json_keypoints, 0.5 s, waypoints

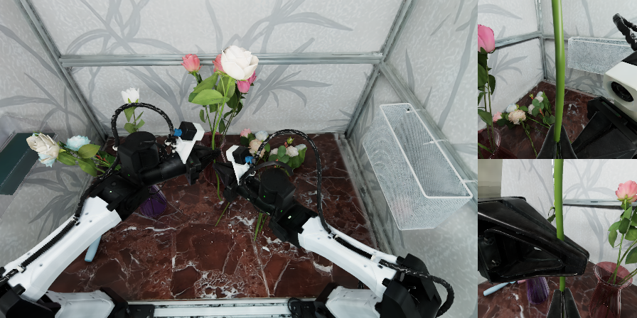R 302 3 341, 64 77 2, 77 -64 -7, 3. L 311 5 385, 47 -87 -14, -88 -47 -1, 3. Camera -114 -51 882, 63 -1 -78, -2 -100 0
{"right": {"points": [224.7, -89.4, 338.3, 292.8, 10.0, 341.4, 310.4, -4.6, 339.8]}, "left": {"points": [255.1, 109.8, 401.4, 301.4, -0.3, 384.7, 321.5, 10.5, 384.8]}}

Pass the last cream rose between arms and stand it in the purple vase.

{"right": {"points": [225.7, -91.0, 339.0, 281.3, 18.8, 343.5, 324.0, -16.8, 339.6]}, "left": {"points": [255.6, 106.3, 409.0, 304.3, -3.0, 395.7, 321.8, 6.6, 396.1]}}
